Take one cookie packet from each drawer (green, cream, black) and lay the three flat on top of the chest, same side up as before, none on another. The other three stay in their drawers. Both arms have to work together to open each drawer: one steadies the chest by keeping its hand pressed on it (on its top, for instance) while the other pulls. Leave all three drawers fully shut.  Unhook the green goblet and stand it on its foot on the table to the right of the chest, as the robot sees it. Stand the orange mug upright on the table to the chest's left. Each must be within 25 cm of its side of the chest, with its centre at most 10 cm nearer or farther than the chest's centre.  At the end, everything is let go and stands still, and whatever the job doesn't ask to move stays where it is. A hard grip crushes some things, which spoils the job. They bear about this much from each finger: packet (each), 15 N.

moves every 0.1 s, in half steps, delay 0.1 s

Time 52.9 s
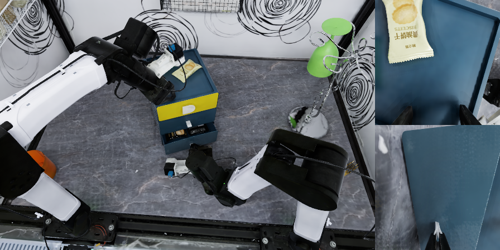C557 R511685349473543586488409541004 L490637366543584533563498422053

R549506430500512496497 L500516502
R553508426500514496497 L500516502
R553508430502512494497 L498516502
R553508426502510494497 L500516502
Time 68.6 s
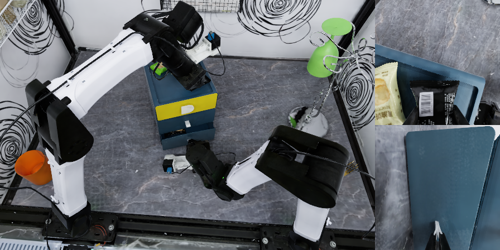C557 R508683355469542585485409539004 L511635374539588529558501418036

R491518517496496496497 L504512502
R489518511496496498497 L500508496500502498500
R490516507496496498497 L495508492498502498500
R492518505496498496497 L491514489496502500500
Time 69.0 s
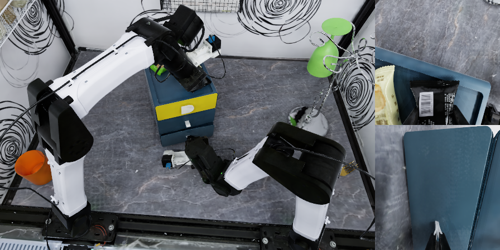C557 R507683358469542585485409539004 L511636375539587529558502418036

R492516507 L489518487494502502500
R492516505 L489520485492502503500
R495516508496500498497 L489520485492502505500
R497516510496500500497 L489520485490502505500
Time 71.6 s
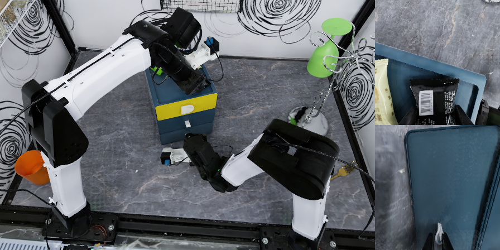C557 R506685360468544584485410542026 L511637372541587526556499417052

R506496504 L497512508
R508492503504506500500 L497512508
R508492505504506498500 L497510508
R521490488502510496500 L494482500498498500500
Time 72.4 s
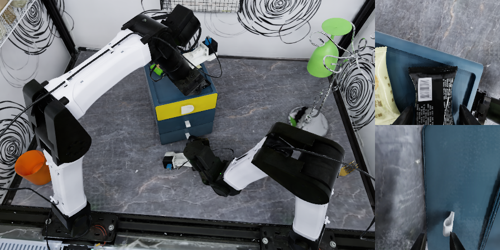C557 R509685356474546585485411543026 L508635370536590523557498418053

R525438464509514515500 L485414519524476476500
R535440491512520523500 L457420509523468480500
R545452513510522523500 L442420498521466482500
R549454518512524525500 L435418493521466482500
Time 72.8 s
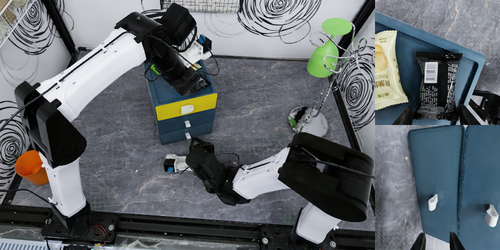C557 R512677350475541587493409541026 L503634368533591524564497423053

R554448522512526527500 L435426487519468483500
R556444522514528529500 L430442481515468487500
R544450519514522525500 L447446488515474487500
R549454516514524525500 L447448488515474487500
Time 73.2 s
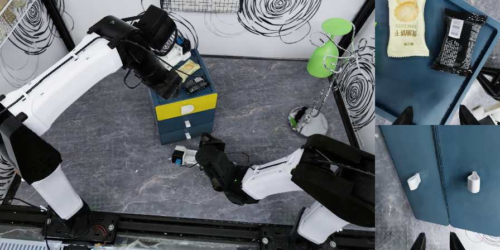C557 R521672353482535592508407537026 L489632362527592528576497435053

R555456518514526527500 L443450486515474487500
R566452519514528529500 L430454481515472487500
R568446521516530531500 L426454479515472487500
R566446519516532533500 L426456479517472487500
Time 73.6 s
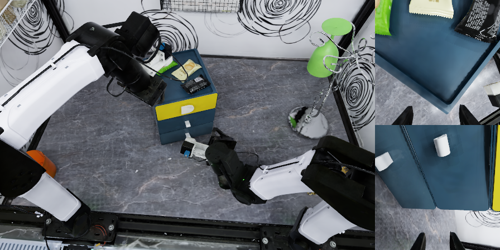C557 R528669355489530595520407532026 L479633357522594527582497443053

R559450516516530531500 L437460485517476487500
R559454516516530529500 L437470485519480489495
R563456513516530529500 L437476487519482489495
R557458512516526527500 L445476490519486489495
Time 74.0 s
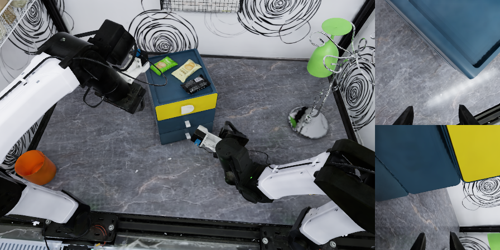C557 R537664358500524597535409522026 L466634351518594528588497453050

R555458512518526527500 L445476494521488486500
R555458512518528529500 L445482494523490486500
R551460512518526527500 L450486496521492488500
R551458510518526527500 L452486498523492488500
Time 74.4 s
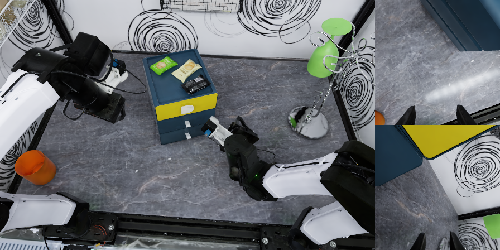C557 R545661360510519598547412512026 L454638346514595527592497462047

R551458510520526527500 L450488502523492488500
R551458510520526527500 L448492500523492490500
R551458510520526527500 L446492504525492492500
R551458510520526529500 L446492506526494494500
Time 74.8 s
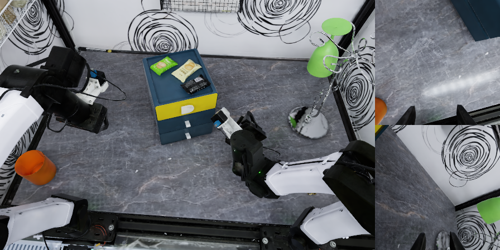C557 R552657362521514597556417500026 L442643341512596526596496471047

R547458511520526527500 L444492508526494496500
R545454513522526528500 L441494512528494498500
R541452515524526528500 L439494515530494500500
R539450517526526528500 L437494519530494502500
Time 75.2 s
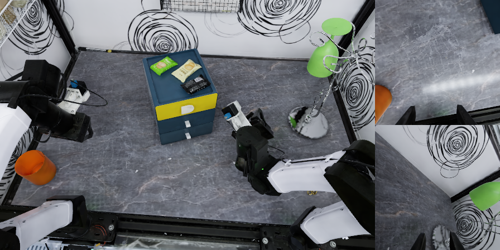C557 R559654363531510594563423487026 L431648336510596526598495480047

R538450519526526526500 L433492521532496504500
R538456519524524524500 L430492523533496506500
R538460519524524524500 L425494522531494510500
R527468514517518519500 L450484528531500510500
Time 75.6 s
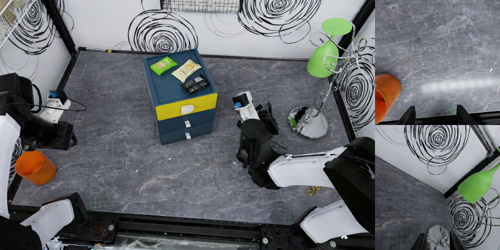C557 R566649366543505590569434470026 L417653332507596527600495492047

R523470514517518519500 L446484528529500512500
R525468516519518519500 L436488525529496514500
R530468520522522520500 L417496520527490516500
R525472516517518517500 L432494523525494516500
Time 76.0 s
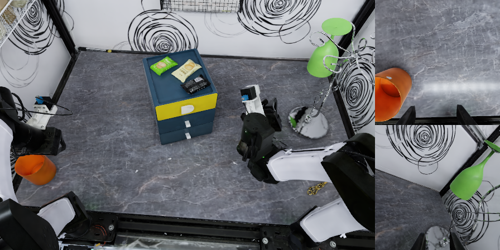C557 R569647368550503587570440462026 L410656330504596528600497497047

R527470518521520518540 L435496517519490513500
R534468520524522520540 L432500507515482509500
R534470522524522520540 L434502501513478507500
R536466525526524524528 L444500506513484509500
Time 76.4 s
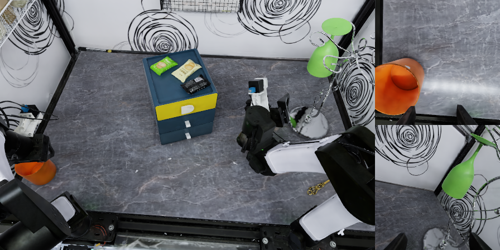C557 R574644372559500580570450448074 L400661325501597525599496511047

R540464531530528526519 L455492513515490511500
R545466539534532528505 L464484523517494513500
R547472541534532528500 L470480526517498515500
R547478541536532527500 L474478530517502515500
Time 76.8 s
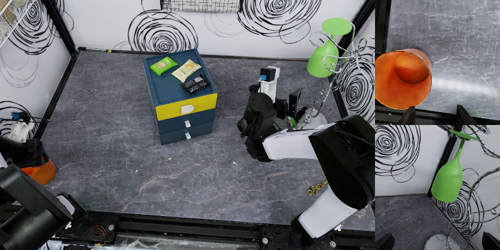C557 R579641377569497572567464435092 L398663323502597523599494516047

R549480542538532525500 L476478528519502515500
R547486545538532525500 L476478528519502515500
R545492541536528521500 L476476528519500515500
R534492530529522518500 L478478528517500515500
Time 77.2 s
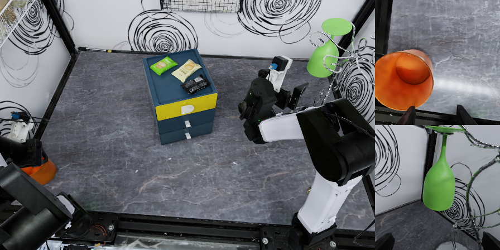C557 R587640385581495559557484420092 L397663324501597524599495516047

R526494524521516512500 L484480521515500511500
R518496523513510507500 L489484515511500507500
R514498525508508503500 L495490510506500504500
R512502523504506502500 L496494504
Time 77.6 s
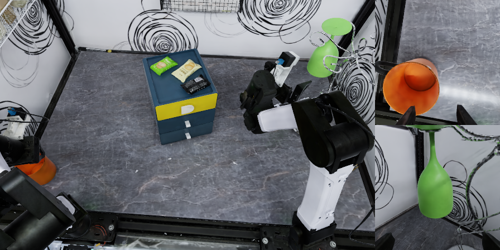C557 R591640389586495551550495414092 L395661327496595530599499515047

R510504521 L498496502
R509502519
R509500519500504500500
R510502521
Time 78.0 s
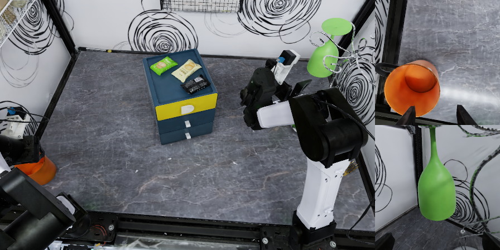C557 R593641392587495548548498412092 L395661327496595531599499515047

R505502518
R505502512
R501502508
R501500508
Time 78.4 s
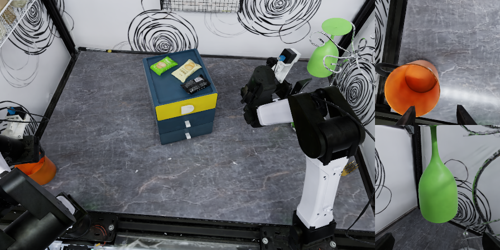C557 R593641393588495547547498412092 L395660327496595531599500515047

R501500508
R501500508
R502502506
R502502504
R500502504
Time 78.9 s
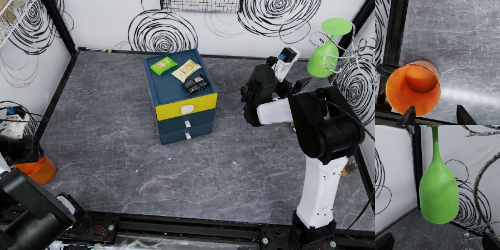C557 R594641394588495547547497412092 L395660327495595531599500515047

hold
hold
hold
hold
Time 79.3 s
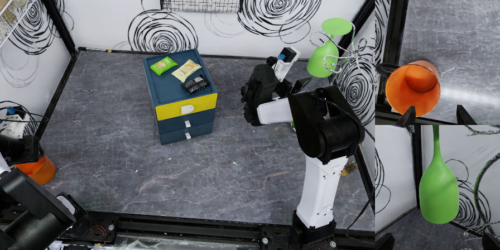C557 R594641394588495547547497412092 L395660327495595531599500515047

R523506516500504496500 L493512511502498504500
R549514533499508492500 L486522523504496506500
R561518538499510490500 L480530528507492508500
R567522539499510490500 L495540514500496502500
R559516540499510490500 L510546499492502495500
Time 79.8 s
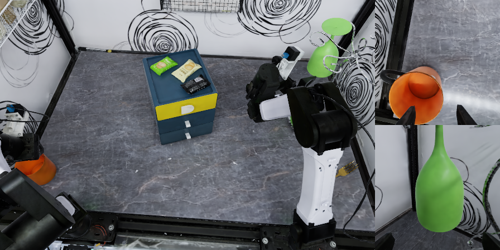C557 R601645399590493542542493410092 L393661330493594534599502516047

R539506533504504494500 L512540493489502493500
R542496527503500492500 L509532491492502495500
R546486523505496490500 L505528492494500496500
R548484525507496489500 L492544505500500504500
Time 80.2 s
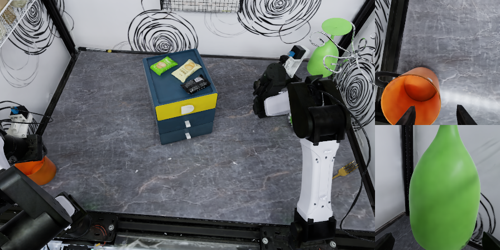C557 R611648404591490539538492408092 L394664330495594533599500516047

R546490521505498492500 L481556515505500508500
R529494514504498494500 L477556520507500510500
R517496509504500498500 L483552515503500508500
R514498503504502500500 L489548509
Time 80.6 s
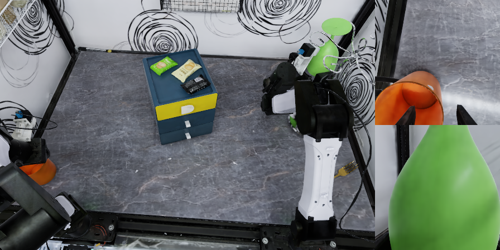C557 R618647407592487538537492408092 L393669331493594535599502516047

R512500501 L496548502498500502500
R512504497502504500500 L500542498
R508504497 L504536494494500498500
R504502500 L505532490494500496500
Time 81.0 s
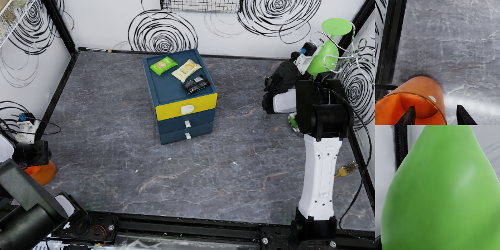C557 R619647407592487537536492407092 L392674332492593536599503515047

L511534487492500495500
R500496496 L513536483489500493500
R502498496 L515538483489500493500
R502498496 L515536483489500493500
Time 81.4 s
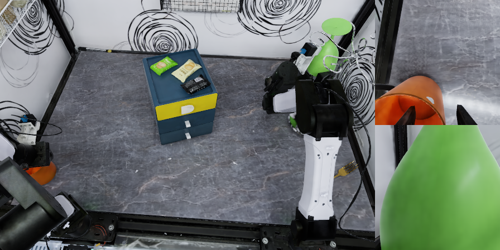C557 R619647407592486537536493407092 L393675332493593535599502515047

L513532483490500495500
L511528485492500495500
L509526487492500497500
L509526487492500497500
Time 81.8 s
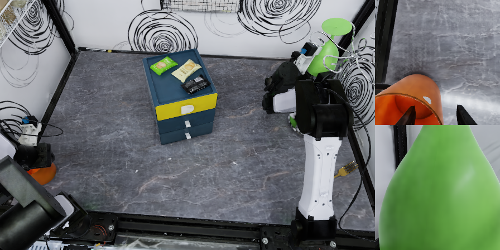C557 R619647407592486536536494407092 L394676331494594534599501515047

L509526487492500497500
L509524487492500497500
L507520489494500496500
L502510496
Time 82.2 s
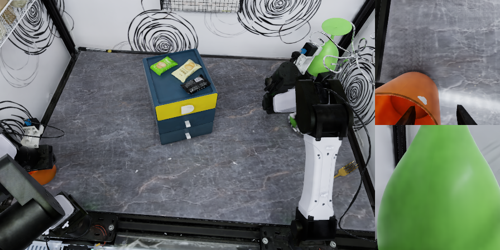C557 R620647407592486536536494407092 L395678330496595531599500515047

hold
hold
hold
hold
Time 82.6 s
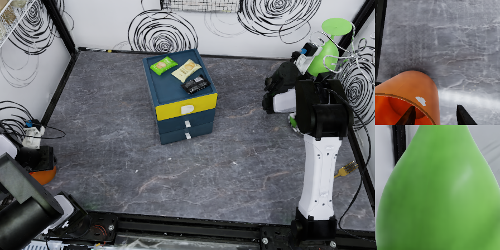C557 R620647407592486536535494407092 L395679330496595530599500515047

hold
R498502500500498500480 L502500500500500500460
R500502500498498500480 L502500500500500500460
R500502500500500500488 L500500500500500500479
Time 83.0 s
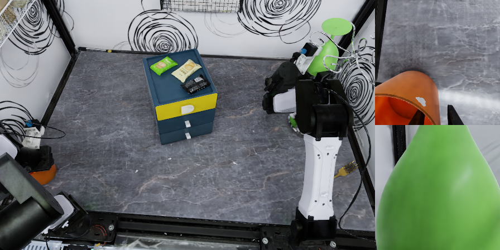C557 R620647407592486536535494407081 L395679330495595530599500515009

R498502500498500500492
R500502500498500500492
R500502500500500500492
R496490506502498502490 L513492489496500494500
R493480513504498504490 L522482478491500489500
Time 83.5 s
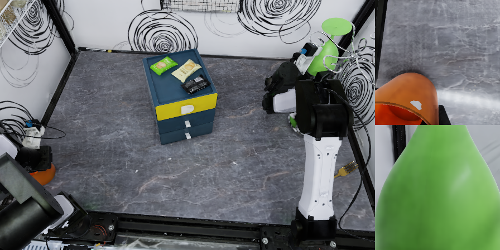C557 R620647407592486536535494407081 L395679330495595530599500515009

R492472525512494505490 L516464477489492491500
R491464537521492507490 L505444482492484495500
R494464549527492506490 L499432518500480506500
R494468559531490506490 L502430550507478514500
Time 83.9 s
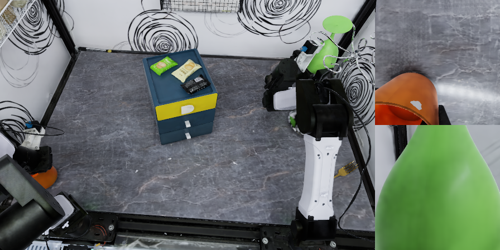C557 R620645410592487536536498407081 L397676327499597525598496519009

R498482556524490504490 L517446569511480513500
R502490550518492503490 L524456574513480511500
R505488538516492503490 L517462567515480509500
R508482529514494501490 L519466573515482509500
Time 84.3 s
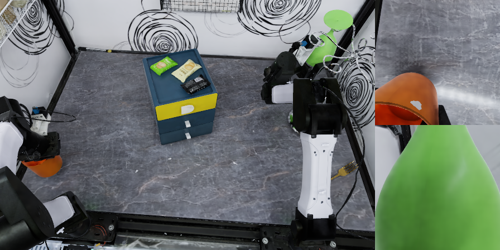C557 R620644417592485537538507408081 L403671336495596527598499520008

R508480523514494501490 L526470576515484507500
R508480523512494499490 L530474578513488507500
R509480517510494499490 L536474578512488505500
R511482513506494498490 L536474580512488505500
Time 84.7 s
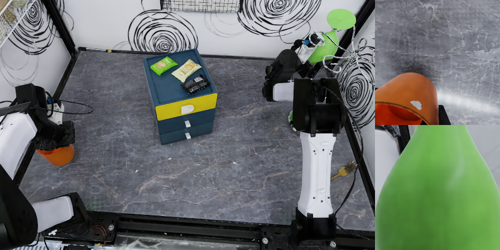C557 R621644419592485536538512408081 L411670345494596528598500521008

R511482509506496498490 L536474576512490505500
R512482503506496498490 L540474577510490505500
R514482499508496499490 L542476577510490505500
R514482497508498499490 L540476573510492505500
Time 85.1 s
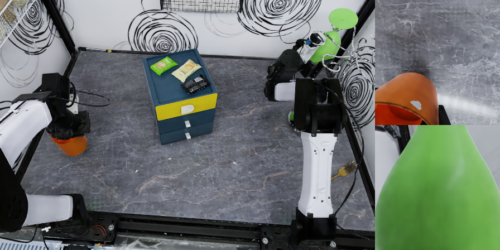C557 R623644419592484537539512409081 L420670354494596528598500520008

R513482491508498499490 L541478571508492503500
R513482485510500501490 L545480571506492504500
R513482483510502501490 L541480565506492504500
R514482477510504501490 L543482565506494504500
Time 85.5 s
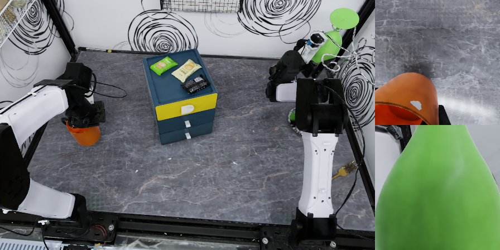C557 R624643420590482539541511410081 L430670363494596528598500519008

R516482471510504503490 L543482565506494504500
R516482469510506503490 L541482565506494506500
R513480465512508505490 L543484569508496503500
R513478465514508505490 L541484571512496501500
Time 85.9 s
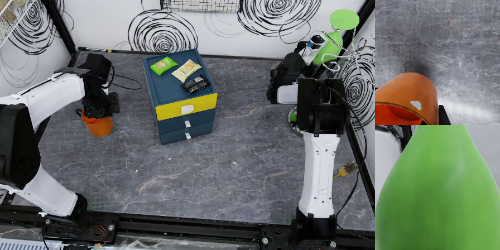C557 R624644418590482540542509410081 L440671372495596528598500518008

R511478461513508507490 L540486573514496501500
R509478455515510507490 L537500569514498501500
R504476448515512507490 L533514564514502501500
R496476444515512507490 L519522545510502501500
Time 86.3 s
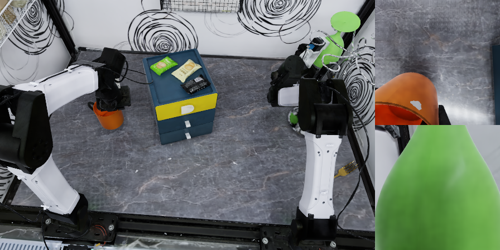C557 R624644415590482540541507409081 L447673380496595530599499516008

R487476439517514507490 L508524531508502503500
R476474444515512507490 L500516522508502503500
R464474450513510507490 L497518512506502504500
R451472467508508505490 L494522500500500504500
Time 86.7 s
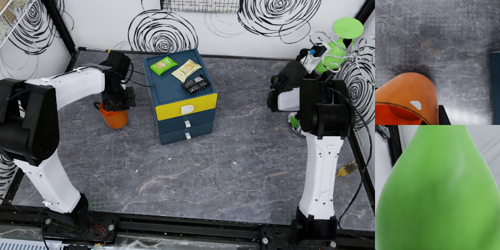C557 R624645408592483535537508407081 L448677382497595532599498516008

R447466482506506504490 L492522495496500506500
R442462506502502502490 L494514498496500506500
R438464525498502500490 L494508500
R433466547 L494504502
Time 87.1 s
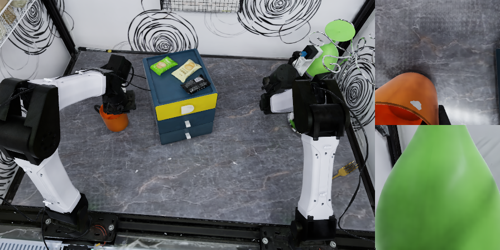C557 R616644406593485532534508406081 L448679381496595530599499516008

R430480563498498500490 L494504502
R449496548494498498490 L494504502
R457494541500496500490 L494504502
R457484541510492499490 L494504502
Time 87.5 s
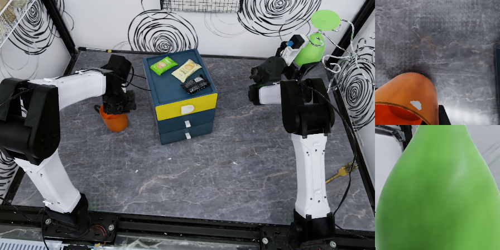C557 R608643414593485533535508407081 L448679381496595530599499516008

R436472525512482505490 L494504502
R414470502507472510490 L494504502
R407468485503466512490 L494504502
R404440477509462517490 L494504502
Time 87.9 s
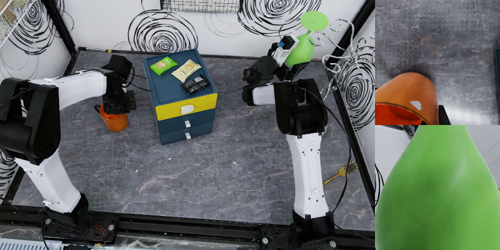C557 R600647416591488540541506409081 L448679381496595530599500515008

R408420475516460521490 L494504502
R420428478516464521490 L494504502
R418446476510462523490 L494504502
R414464472504460524490 L494504502
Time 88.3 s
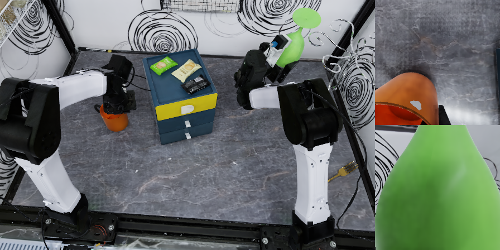C557 R586639411583494556556512418081 L448679381495595530599500515008

R426474473500464522490 L494504502
R423468466500464526490 L494504502
R423468460498464528490 L494504502
R437474463498470524490 L496504502
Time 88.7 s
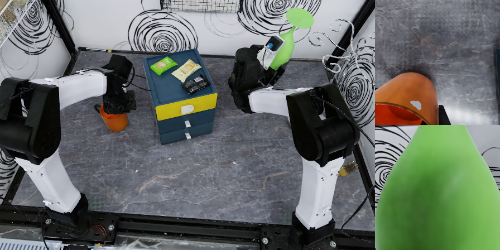C557 R576638407574503568567514427081 L448679381495595530599500515008

R439476456498472526490 L494504502
R447482456496474526490 L494504502
R450486452492474527490 L494504502
R461478465498482522490 L496504502
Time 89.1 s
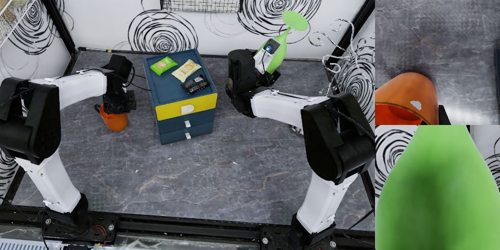C557 R567638401562514577575518436081 L448679381495595530599500515008

R470478468499486520490 L496504502
R474482470499488518490 L494504502
R474482468497488516490 L494504502
R476474468501488516490 L494502502
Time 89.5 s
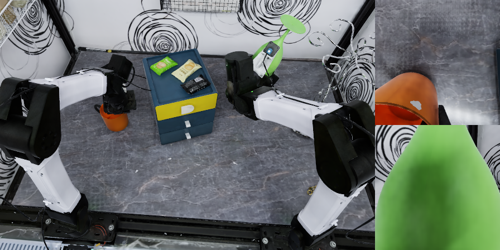C557 R563639397555523580578520441081 L448680381495595530599500515008

R478470472503490516490 L496504500
R480470473503492514490 L496504500
R480472475503492514490 L496504502
R480472475503492514490 L496504502
